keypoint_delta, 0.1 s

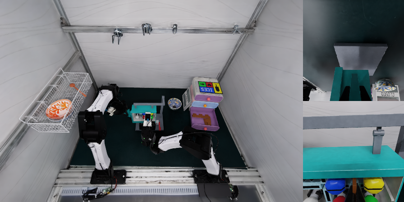R -16 691 451, 0 1 100, 100 3 -1, 4. L -166 721 486, 42 91 -2, -1 2 100, 10. Camera 865, 1 76 64, 100 -1 0

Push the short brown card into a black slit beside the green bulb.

R502499488503502500494501500 L500500500500500490500500510
